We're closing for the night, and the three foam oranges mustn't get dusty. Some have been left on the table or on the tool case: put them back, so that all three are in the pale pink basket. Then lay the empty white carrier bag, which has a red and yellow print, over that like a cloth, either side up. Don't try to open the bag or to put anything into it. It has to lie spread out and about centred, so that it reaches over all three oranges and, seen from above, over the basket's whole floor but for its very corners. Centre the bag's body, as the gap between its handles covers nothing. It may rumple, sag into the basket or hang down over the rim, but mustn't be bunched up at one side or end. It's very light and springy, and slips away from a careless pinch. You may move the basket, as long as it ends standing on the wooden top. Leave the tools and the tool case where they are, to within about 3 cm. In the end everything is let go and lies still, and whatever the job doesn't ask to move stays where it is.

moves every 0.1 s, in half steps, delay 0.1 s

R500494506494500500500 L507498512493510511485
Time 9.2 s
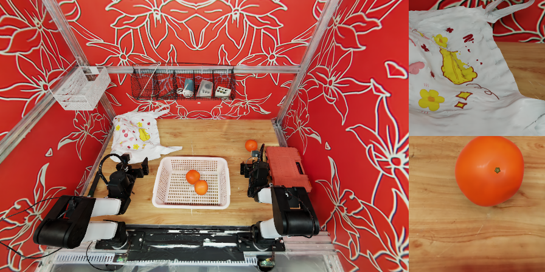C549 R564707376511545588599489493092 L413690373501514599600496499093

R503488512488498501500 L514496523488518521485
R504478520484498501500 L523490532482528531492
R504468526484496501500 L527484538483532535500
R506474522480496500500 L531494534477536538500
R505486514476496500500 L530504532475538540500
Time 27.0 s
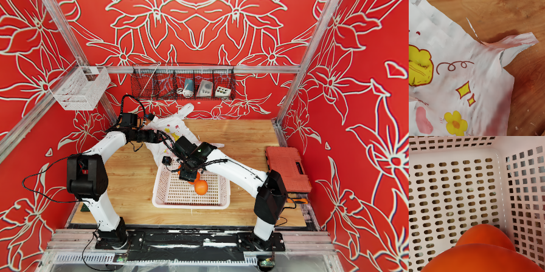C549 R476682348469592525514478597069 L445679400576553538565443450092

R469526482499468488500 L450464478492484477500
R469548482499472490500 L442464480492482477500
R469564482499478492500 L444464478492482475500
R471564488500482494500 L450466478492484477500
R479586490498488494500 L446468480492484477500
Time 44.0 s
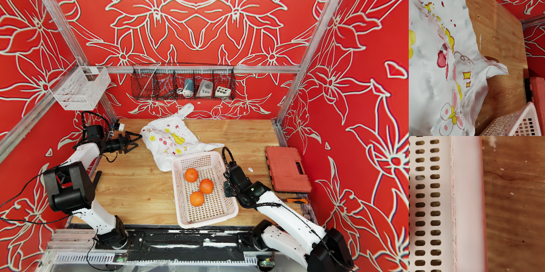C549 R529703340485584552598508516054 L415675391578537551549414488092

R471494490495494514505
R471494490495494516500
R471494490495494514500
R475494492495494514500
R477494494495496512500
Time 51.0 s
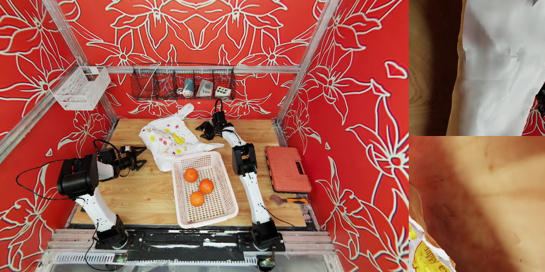C549 R488712435421552531548585479059 L416708391571530563519405523092

R442530452501470514500 L546510547
R440518452501472514500 L535506539
R457510465501478510500 L518506529498494500500
R468506470501482508500 L512506523496494500500
R474506476498486506500 L512506521496494500500
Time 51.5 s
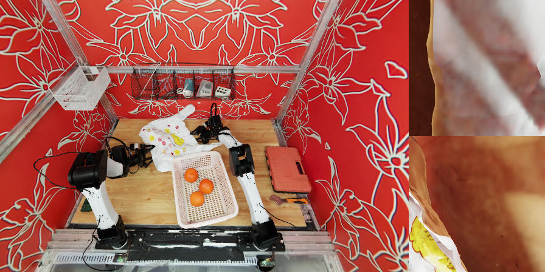C549 R479715428413545519544589488059 L425710397572528563520404520092

R474504478498488506500 L516506521496496500500
R477500482500488506500 L515508519
R475500482500488506500 L513508517
R475500482500488506500 L511508515
R477500484500490506500 L511508513496496500500
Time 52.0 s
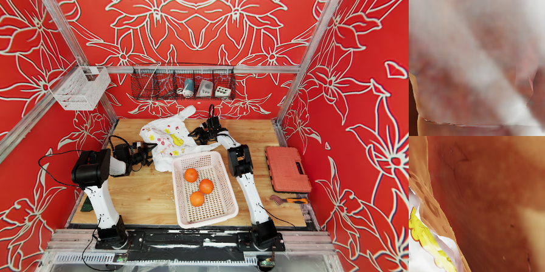C549 R476715425410542514541591491059 L428710400572528564520404520092

R479500484500490504500 L511508513
R483500485500492504500 L509508511
R487500489498494502500 L505508508
R491500493 L500508506
R494502494 L500508504
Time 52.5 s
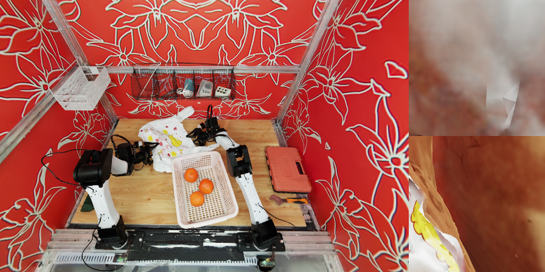C549 R473715423409540510539592493059 L430710402571528564520404520092

R496502494 L500508504
R495504492 L500508504
R495504492 L500508504
R498504494 L500508502
R498502496 L500506500
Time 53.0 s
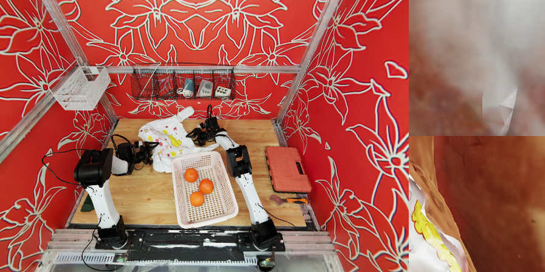C549 R473715423409540509539592493059 L430710402571528564520404520092

L500506498
L500506496
L498508496
L500508496
L500506496
L500506496
L500506496
L500506496
L500506496
L500506496
L500506498
L500506496
L500506498496500500460
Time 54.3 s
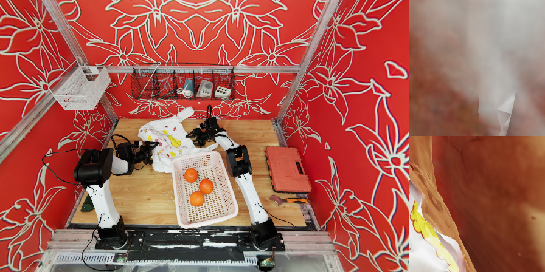C549 R472715422409540509539592492059 L430710402571528564520404520092

L500506498496500500460
L500498500500502500460
L500496500502502500460
L500496500502502500460
L500496500502500500460
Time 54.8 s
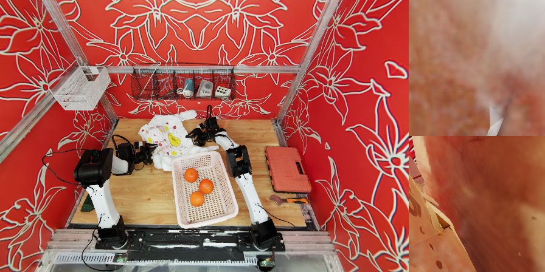C549 R472715422409540509539592492059 L430711402571530564520405523073

R494500500502500504500 L500494500
R488500499503500508500 L500494500
R482500497501500510500 L500492500
R477502494499500512500 L500490500
R475500494499502512500 L500490500
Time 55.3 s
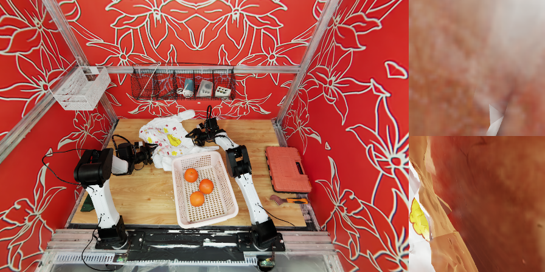C549 R471715423407537509536593494059 L430711402571530564520405523073

R477500494499502510500 L500490500
R485500493496502506500 L500490500
R489500493 L500490500
R493502492 L500490500
R498502494 L500490500
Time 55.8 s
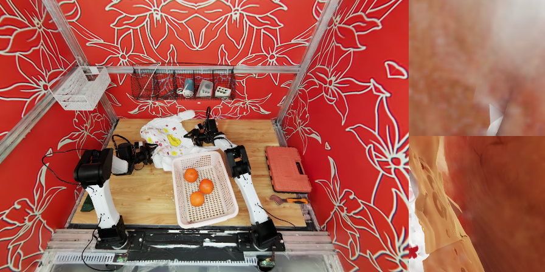C549 R469715423405531510531595495059 L430711402571531564520405524072

R498502494 L500490502
R498502494 L500490502
R500502496 L500490502
R500502496 L500490502
R500502496 L500490502
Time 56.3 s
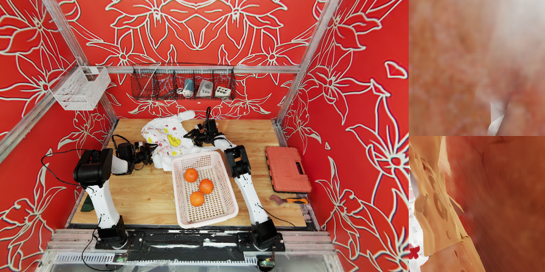C549 R468715423405530510530595495059 L430711402571531564520405524072

R500502496 L500492502
L500492504
L500492504
L500492504
L500492504
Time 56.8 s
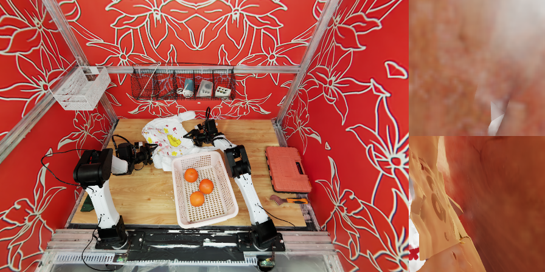C549 R468715422406531510531595494059 L430711402571531563520405525072

L500492504
L500492504
L498492504
L500494502
L500494502
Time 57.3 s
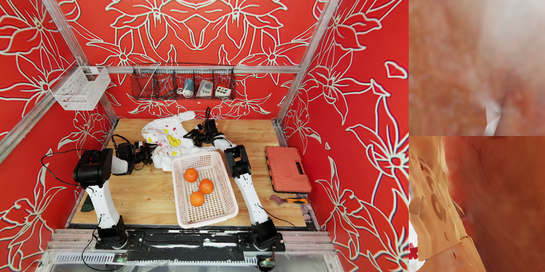C549 R468715422406531510531595494059 L430711402571531564520405524072

L500496502
hold
hold
hold
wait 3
R500502500500500500460
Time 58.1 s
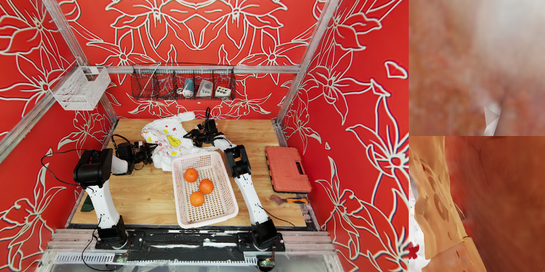C549 R468715422406531510531595493059 L430710402571530564520405523072

R500502500500500500460
R498494504504500502460
R497484508508500503480
R499484510510500503486
R501486510508500503487
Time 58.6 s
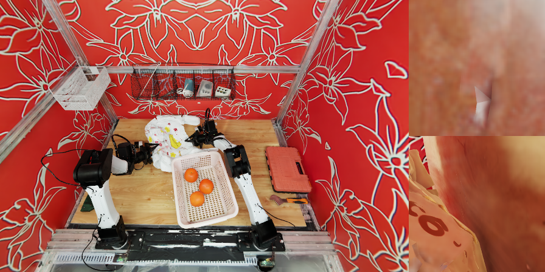C549 R468717421406533509532594490013 L430710402571530564520405523072

R501486510508500503487
R499484508508500503490
R498480506506500502490
R498484504
R500484502
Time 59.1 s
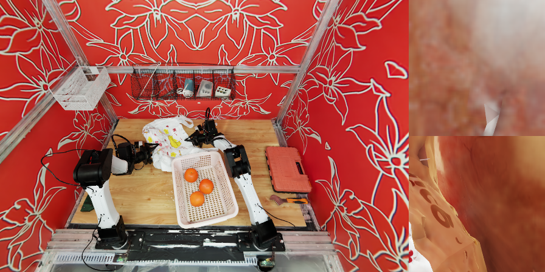C549 R468716422406533510532594492013 L430710402571530564520405523072

R500484502
R500484502
R500484502
R500484502
R500486502
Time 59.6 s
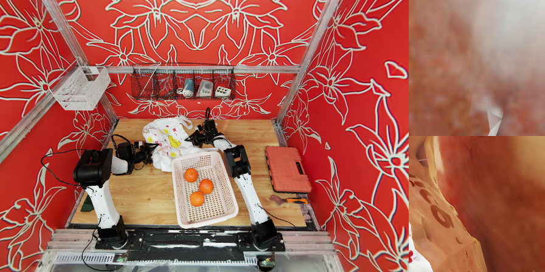C549 R468716422406533510532594492013 L430710402571530564520405523072

R500486502
R500486502
R500486502
R498486502
R498486502
R498488500
R500490500
R500492498
